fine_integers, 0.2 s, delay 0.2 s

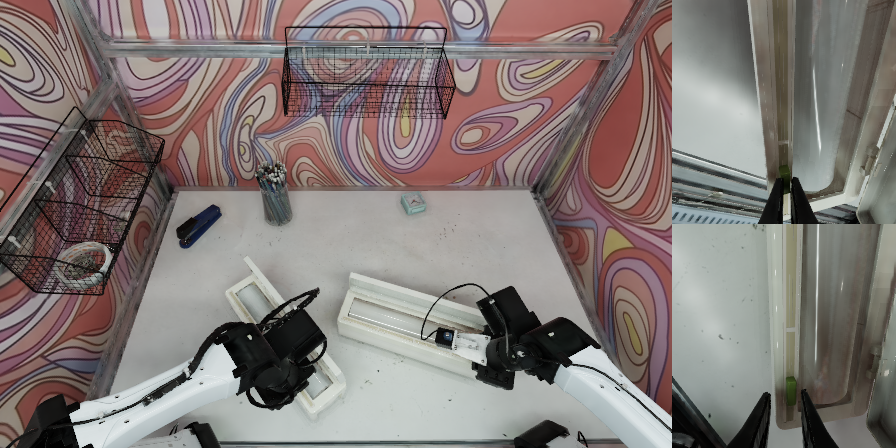R 174 -228 99, 26 11 -96, 92 -32 21, 23. L 130 135 96, 13 -17 -98, 61 -76 22, 6. Camera -114 56 880, 64 0 -77, 0 -100 0
17441,-22806,9905,24592,17964,4235,2259,13022,13511,9619,27643,9679,1014,620

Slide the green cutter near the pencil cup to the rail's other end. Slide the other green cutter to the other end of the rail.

18096,-22474,9507,24450,17789,4830,2300,13028,13515,9620,27642,9686,1020,242
